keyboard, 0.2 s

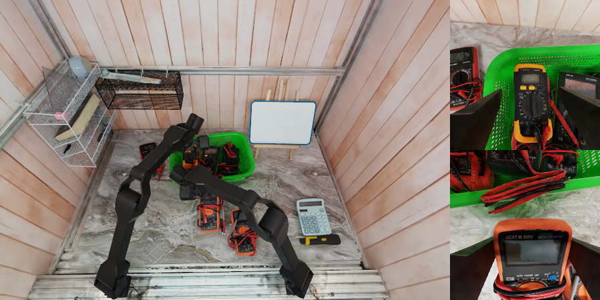R -63 803 421, 15 92 36, 99 -14 -4, 76. L -168 759 631, -14 83 54, 98 5 18, 76. Camera 907, 0 78 63, 100 0 0

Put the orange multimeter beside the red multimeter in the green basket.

R> r3 w1 x40
